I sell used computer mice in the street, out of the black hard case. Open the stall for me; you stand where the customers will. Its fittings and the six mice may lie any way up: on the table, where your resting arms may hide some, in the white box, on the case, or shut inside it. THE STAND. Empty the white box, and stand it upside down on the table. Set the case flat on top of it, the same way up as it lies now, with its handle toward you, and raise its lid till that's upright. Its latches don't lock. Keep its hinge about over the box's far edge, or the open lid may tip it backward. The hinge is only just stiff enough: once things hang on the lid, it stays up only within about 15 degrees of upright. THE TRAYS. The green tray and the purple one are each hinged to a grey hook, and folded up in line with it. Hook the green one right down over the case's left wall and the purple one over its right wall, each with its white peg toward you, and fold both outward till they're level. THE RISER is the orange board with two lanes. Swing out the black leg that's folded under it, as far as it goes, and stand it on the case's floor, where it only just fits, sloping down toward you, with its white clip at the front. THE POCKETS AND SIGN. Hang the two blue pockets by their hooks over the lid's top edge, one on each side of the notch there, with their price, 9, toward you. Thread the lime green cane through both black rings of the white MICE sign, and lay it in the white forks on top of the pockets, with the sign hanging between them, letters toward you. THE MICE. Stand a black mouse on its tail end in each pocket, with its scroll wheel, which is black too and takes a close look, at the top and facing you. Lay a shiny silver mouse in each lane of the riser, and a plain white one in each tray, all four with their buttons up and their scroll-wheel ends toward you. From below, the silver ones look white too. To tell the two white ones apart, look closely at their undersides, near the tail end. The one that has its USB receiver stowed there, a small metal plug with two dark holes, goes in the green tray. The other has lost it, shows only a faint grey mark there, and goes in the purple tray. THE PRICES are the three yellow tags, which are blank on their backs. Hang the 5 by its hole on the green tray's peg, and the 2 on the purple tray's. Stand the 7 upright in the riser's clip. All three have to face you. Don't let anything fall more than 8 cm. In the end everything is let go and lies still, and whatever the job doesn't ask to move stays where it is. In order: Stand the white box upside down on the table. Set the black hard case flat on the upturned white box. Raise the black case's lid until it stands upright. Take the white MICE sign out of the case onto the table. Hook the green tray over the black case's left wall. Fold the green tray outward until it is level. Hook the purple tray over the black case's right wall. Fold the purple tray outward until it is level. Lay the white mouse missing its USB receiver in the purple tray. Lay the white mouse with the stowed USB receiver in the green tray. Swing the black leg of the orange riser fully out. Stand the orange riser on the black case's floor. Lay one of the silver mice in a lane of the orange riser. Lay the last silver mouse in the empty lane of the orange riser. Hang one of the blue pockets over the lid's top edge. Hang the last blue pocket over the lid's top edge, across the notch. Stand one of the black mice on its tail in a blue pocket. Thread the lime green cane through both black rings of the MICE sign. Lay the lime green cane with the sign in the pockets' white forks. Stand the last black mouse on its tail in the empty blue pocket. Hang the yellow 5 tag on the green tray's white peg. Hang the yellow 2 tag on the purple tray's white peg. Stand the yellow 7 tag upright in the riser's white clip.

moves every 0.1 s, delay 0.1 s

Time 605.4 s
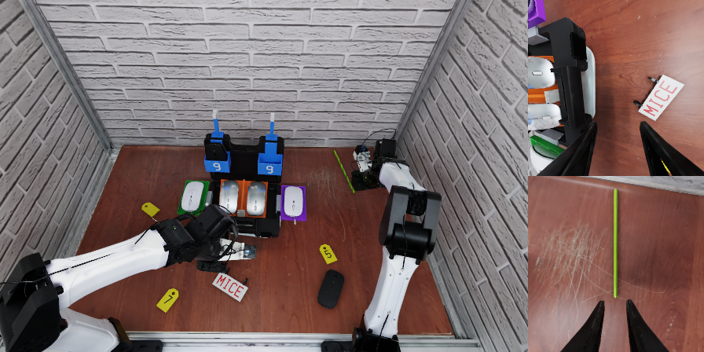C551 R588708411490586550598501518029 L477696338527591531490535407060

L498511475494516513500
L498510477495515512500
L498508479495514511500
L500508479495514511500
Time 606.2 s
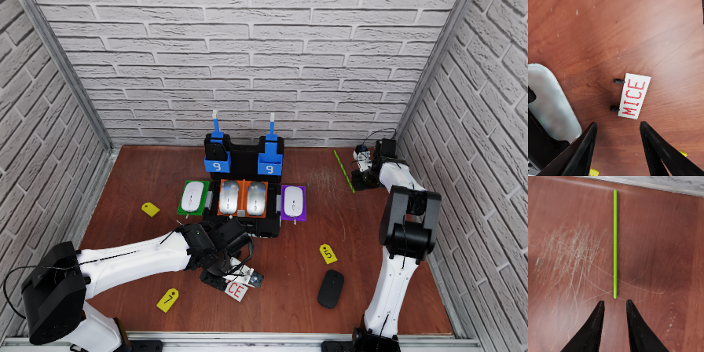C551 R588708411490586550598501518029 L479704328515597517462522410060

L498504485497509507500
L498504486497508508500
L497503486497508508500
L496501489497507507500
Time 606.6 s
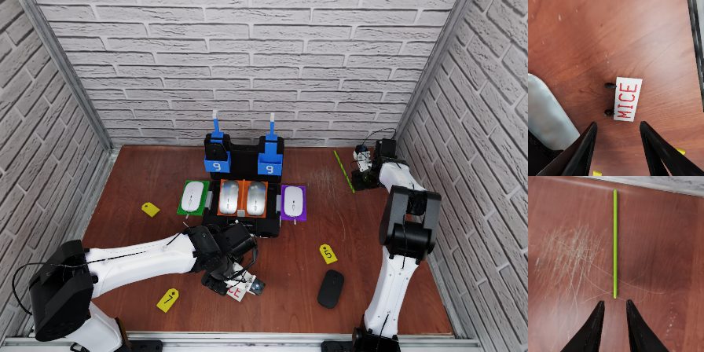C551 R588708411490586550598501518029 L479706325511598514455518412060

L495500491498506505500
L495499493499504504500
L496498493499504503500
L496498493499503503500
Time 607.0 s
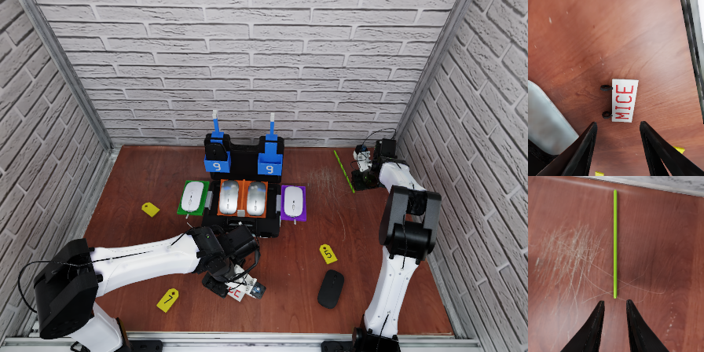C551 R588708411490586550598501518029 L479706324510599513452516414060

L495498494499503503500
L496498495499502503500
L497498497
L499498499
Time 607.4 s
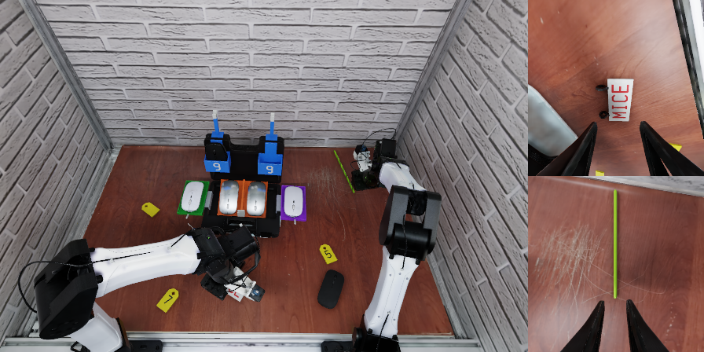C551 R588708411490586550598501518029 L478706322507599512450514415060

hold
hold
hold
hold
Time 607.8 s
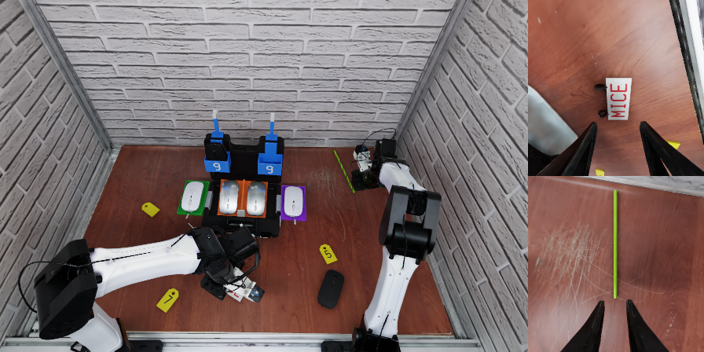C551 R588708411490586550598501518029 L478706322506599511449513415060

R499509505 L501510502
R498517510 L501519503500501499500
R498517510 L501521503
R498516509 L499526502
R499511509 L500524502
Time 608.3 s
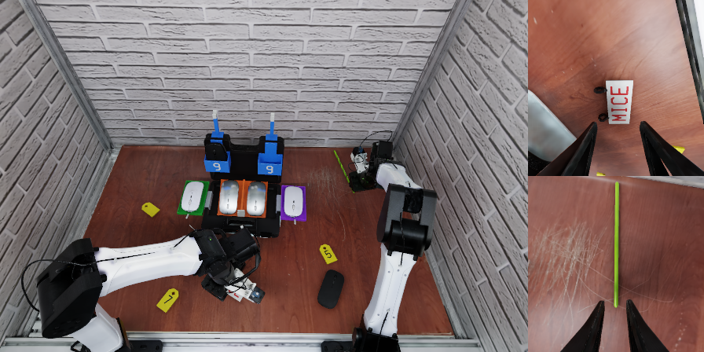C551 R587714413489587549598501519029 L479709322507599512448514416060

R500508511 L501523503
R501506509 L500519502
R501506507 L500517502
R501505506 L499516502
